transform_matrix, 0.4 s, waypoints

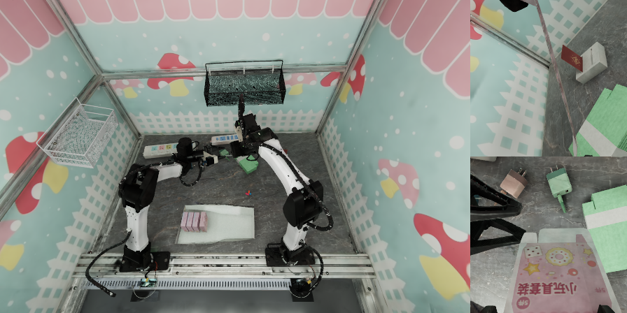R 393 -109 238, 44 33 -83, 33 -92 -19, 62. L 446 -29 164, 20 -97 -10, -57 -3 -82, 35. Camera -152 -93 922, 60 0 -80, -3 -100 -2
right matrix: 0.832 0.332 0.444 0.393 0.191 -0.923 0.333 -0.109 0.520 -0.192 -0.832 0.238; gripper: 0.062
left matrix: -0.799 -0.565 0.204 0.446 -0.225 -0.033 -0.974 -0.029 0.557 -0.824 -0.101 0.164; gripper: 0.035

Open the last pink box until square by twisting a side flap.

right matrix: 0.834 0.335 0.438 0.393 0.198 -0.923 0.329 -0.111 0.515 -0.188 -0.837 0.238; gripper: 0.058
left matrix: -0.796 -0.559 0.233 0.449 -0.250 -0.046 -0.967 -0.020 0.551 -0.828 -0.103 0.170; gripper: 0.036
